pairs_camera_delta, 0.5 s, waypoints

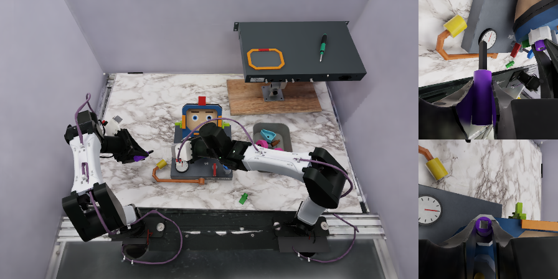R -87 18 894, -83 -5 55, -8 -97 -21, 20. L -242 53 867, 56 7 83, 68 -61 -40, 22. Camera 956, 1 -49 -87

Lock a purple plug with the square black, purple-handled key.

R: position x=-5 y=+5 z=-15 rotation rx=+0.5 ry=+0.7 rz=+0.2 grip=+12 | L: position x=+0 y=+0 z=+0 rotation rx=+0.1 ry=+0.0 rz=+0.0 grip=-13
